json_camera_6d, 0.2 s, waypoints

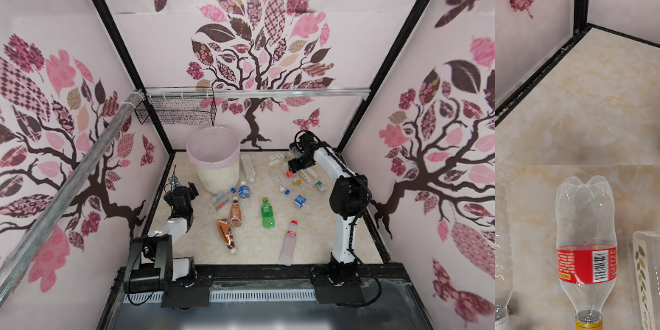R 270 14 981, -11 35 93, 92 -32 23, 80. L -333 116 887, -43 -41 80, 88 -40 27, 89. Camera 897, -1 -64 -77
{"right": {"position": [0.270, 0.014, 0.981], "rotation": [-0.382, -0.879, 0.285, 0.918, -0.324, 0.229], "gripper": 0.080}, "left": {"position": [-0.333, 0.116, 0.887], "rotation": [-0.209, -0.819, -0.534, 0.878, -0.398, 0.266], "gripper": 0.089}}

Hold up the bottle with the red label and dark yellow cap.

{"right": {"position": [0.261, -0.006, 1.011], "rotation": [-0.419, -0.865, 0.276, 0.906, -0.382, 0.181], "gripper": 0.079}, "left": {"position": [-0.333, 0.116, 0.887], "rotation": [-0.209, -0.819, -0.534, 0.878, -0.398, 0.266], "gripper": 0.089}}
